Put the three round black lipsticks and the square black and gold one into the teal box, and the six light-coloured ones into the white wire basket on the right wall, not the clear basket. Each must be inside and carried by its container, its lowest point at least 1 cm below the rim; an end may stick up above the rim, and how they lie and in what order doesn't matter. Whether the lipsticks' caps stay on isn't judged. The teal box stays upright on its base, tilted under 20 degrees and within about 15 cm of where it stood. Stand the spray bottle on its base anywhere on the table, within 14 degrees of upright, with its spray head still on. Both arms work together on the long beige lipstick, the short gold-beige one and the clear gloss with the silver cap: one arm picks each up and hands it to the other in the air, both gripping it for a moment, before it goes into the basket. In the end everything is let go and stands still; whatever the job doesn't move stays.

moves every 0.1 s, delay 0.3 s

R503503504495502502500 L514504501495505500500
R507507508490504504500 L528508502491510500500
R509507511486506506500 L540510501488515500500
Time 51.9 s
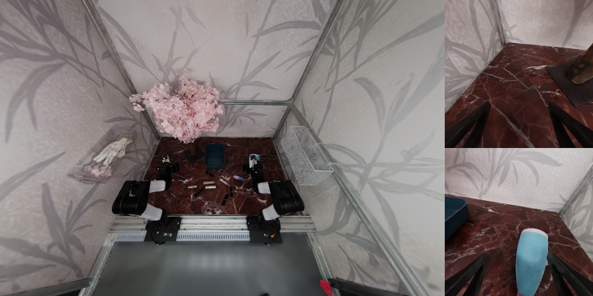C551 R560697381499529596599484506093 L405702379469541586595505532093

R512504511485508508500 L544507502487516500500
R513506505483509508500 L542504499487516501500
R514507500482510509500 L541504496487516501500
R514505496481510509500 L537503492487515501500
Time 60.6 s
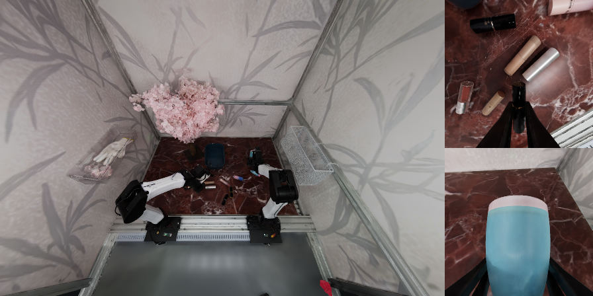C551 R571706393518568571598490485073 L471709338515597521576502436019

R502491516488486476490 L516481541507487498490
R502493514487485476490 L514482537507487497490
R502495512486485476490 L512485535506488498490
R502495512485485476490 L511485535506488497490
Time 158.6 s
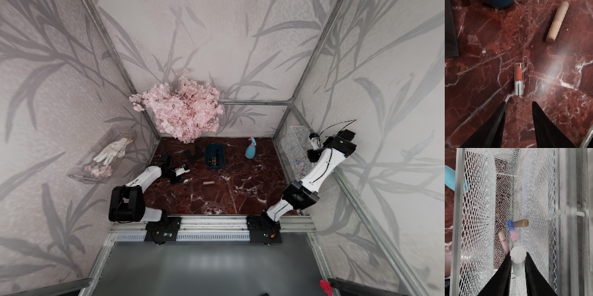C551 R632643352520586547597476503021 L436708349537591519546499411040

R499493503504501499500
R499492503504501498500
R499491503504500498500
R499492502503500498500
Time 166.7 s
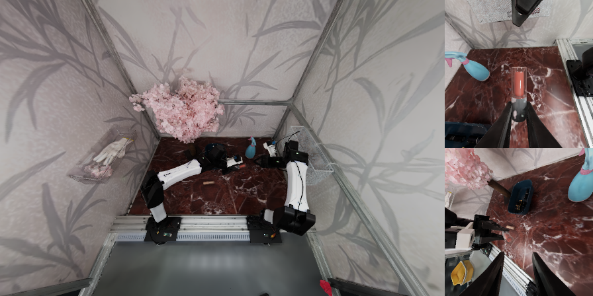C551 R553653349430560539571563530046 L530669349581556514509510401021

R483502503495499511500 L507479505504501493490
R484504503495499510500 L505486504503501495504
R486502502496499508500 L502494502
R488501502498499506500 L500497502500500499490
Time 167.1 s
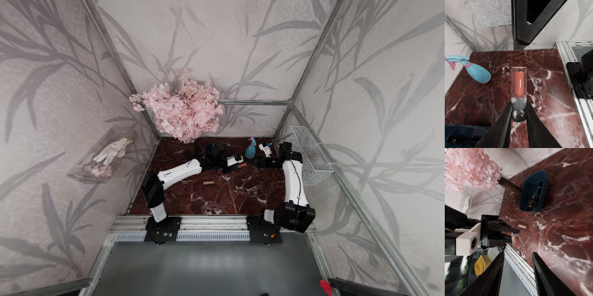C551 R546654349421552533560575526046 L532665350584552514509512401021

R489502502499500505500 L499499502
R489502501499500504500 L499500502
R490502501500500504500 L499502501500500501504
R493500501
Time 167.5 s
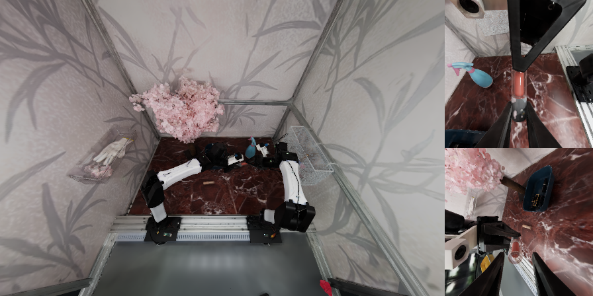C551 R543655350419549531557578525046 L533663351585550514509513401021

R496500500 L500502499500500501490
R497499499
R497499498 L499502499500500501504
R497500497
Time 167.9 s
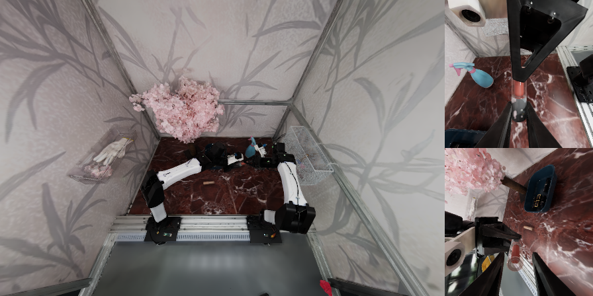C551 R541656351418548532556579525046 L533663351585550515509513401021

R497500497 L499502499500500501490
R498500497
R498500498 L499502499500500501504
L499502499
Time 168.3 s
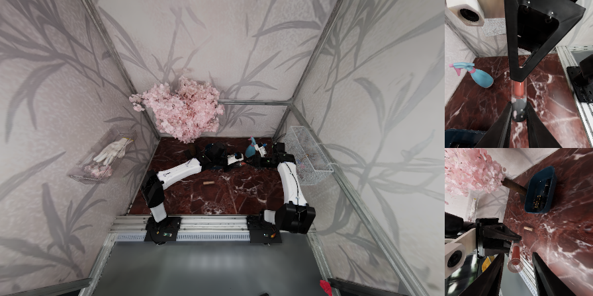C551 R541656351418547532555580525046 L533663351585550515509513401021

L500501499500500501490
L500501500
L500500500500500500504
hold
